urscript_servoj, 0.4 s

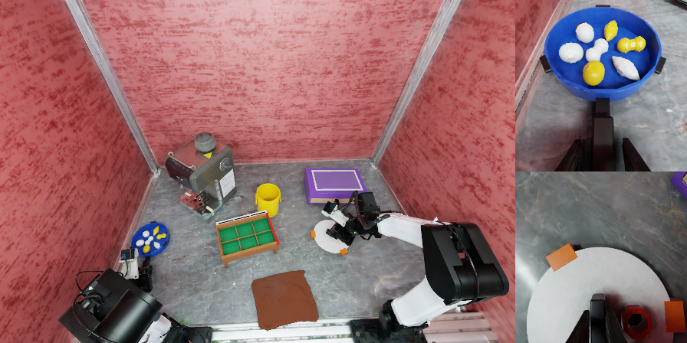R joints 2 92 43 -19 -24 -45, 316 -229 35, 33 40 -85, 78 -63 1, 12. L joints 61 79 11 15 40 39, 211 461 20, 78 9 -62, 13 -99 1, 34. Camera -99 62 803, 70 -1 -71, -4 -100 -2
servoj([0.0277, 1.5971, 0.7434, -0.3261, -0.4207, -0.7779]) # right
rq_move(223) # right
servoj([1.0700, 1.3704, 0.1964, 0.2537, 0.6949, 0.6807]) # left
rq_move(165) # left

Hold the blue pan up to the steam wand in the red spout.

servoj([0.0298, 1.5982, 0.7391, -0.3372, -0.4144, -0.7833]) # right
rq_move(255) # right
servoj([1.0678, 1.3704, 0.1950, 0.2634, 0.6887, 0.6757]) # left
rq_move(164) # left
